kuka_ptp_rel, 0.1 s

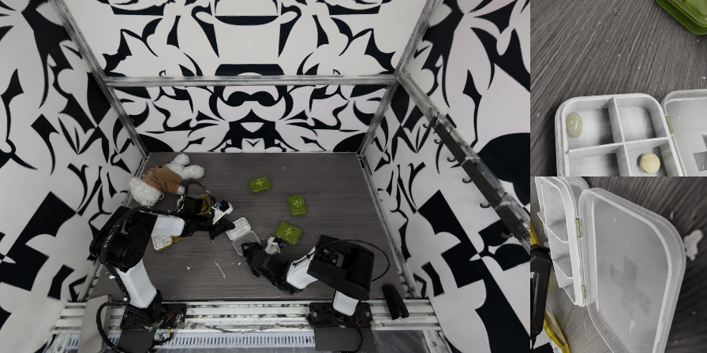R joints 65 99 24 40 19 107, 208 11 32, 62 56 -54, -44 -32 -84, 51. L joints -16 105 41 14 47 27, 313 79 32, 17 -82 -54, -91 -35 24, 3. Camera -117 -53 893, 62 -1 -78, -1 -100 0

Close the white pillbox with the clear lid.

R: PTP_REL {A1 -0.53, A2 0.59, A3 1.01, A4 0.04, A5 -0.54, A6 -0.47}
R: GRIP(52.4)
L: PTP_REL {A1 -0.02, A2 -0.02, A3 -0.05, A4 0.08, A5 0.00, A6 -0.06}
L: GRIP(3.8)
